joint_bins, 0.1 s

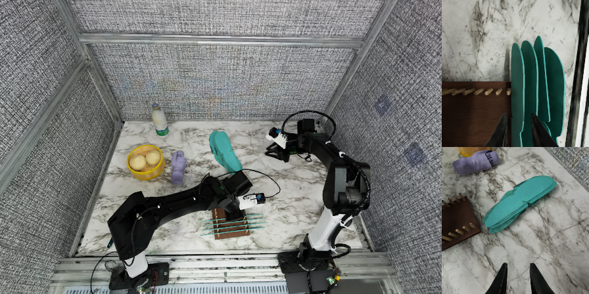R joints -7 105 78 -40 -47 -59, 419 -227 142, 35 70 -63, 89 -45 -1, 25. L joints -61 102 75 -40 11 24, 171 -71 98, 2 -42 -91, -100 -4 0, 25. Camera -123 50 896, 61 -7 -79, -8 -100 3

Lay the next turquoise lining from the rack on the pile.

128 128 128 128 128 128 72 128 128 128 128 128 128 68
